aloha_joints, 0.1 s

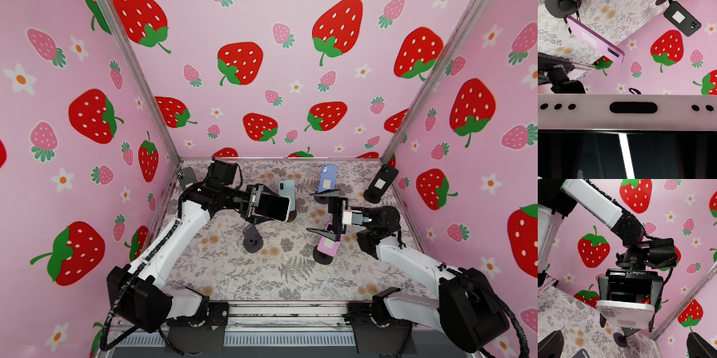R joints 22 71 33 68 -67 -8, 204 -57 350, -2 98 21, 81 -10 57, 96. L joints -22 77 74 -44 55 -102, 247 57 311, 5 -91 -42, 82 -20 54, 71. Camera -114 70 888, 63 0 -77, 0 -100 0
[-0.391, 1.352, 1.292, -0.760, 0.959, -1.776, 0.74, 0.390, 1.232, 0.571, 1.194, -1.163, -0.132, 1.00]

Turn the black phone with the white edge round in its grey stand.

[-0.400, 1.315, 1.275, -0.608, 1.086, -1.865, 0.62, 0.408, 1.260, 0.571, 1.277, -1.111, -0.135, 1.00]
